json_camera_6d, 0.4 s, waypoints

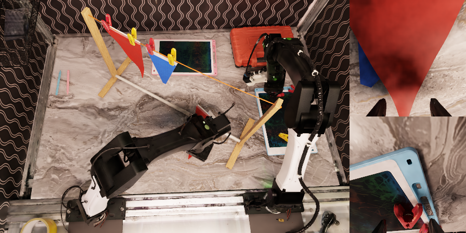R 399 -107 929, 33 44 83, 28 -89 36, 46. L 73 126 854, 1 36 93, 88 44 -18, 51. Camera 866, -1 -37 -93
{"right": {"position": [0.399, -0.107, 0.929], "rotation": [-0.899, -0.114, 0.422, 0.282, -0.889, 0.362], "gripper": 0.046}, "left": {"position": [0.073, 0.126, 0.854], "rotation": [0.472, -0.825, 0.310, 0.882, 0.438, -0.175], "gripper": 0.051}}

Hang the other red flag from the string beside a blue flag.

{"right": {"position": [0.398, -0.102, 0.944], "rotation": [-0.899, -0.121, 0.421, 0.285, -0.891, 0.352], "gripper": 0.047}, "left": {"position": [0.071, 0.129, 0.871], "rotation": [0.479, -0.824, 0.303, 0.878, 0.447, -0.173], "gripper": 0.051}}
